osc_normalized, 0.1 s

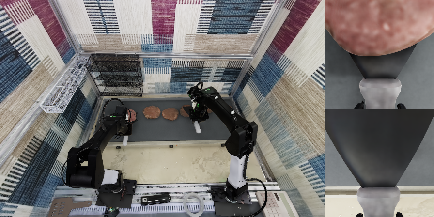R 348 -119 171, 4 0 -100, 10 -99 1, 31. L 283 307 100, 30 3 -95, 9 -100 0, 31. Camera -133 55 865, 63 4 -77, 7 -100 1

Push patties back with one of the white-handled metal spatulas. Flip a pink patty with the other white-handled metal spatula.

[0.091, 0.018, -0.014, 0.015, -0.027, -0.025, 1.00, -0.041, -0.009, 0.002, -0.002, -0.003, -0.009, 1.00]
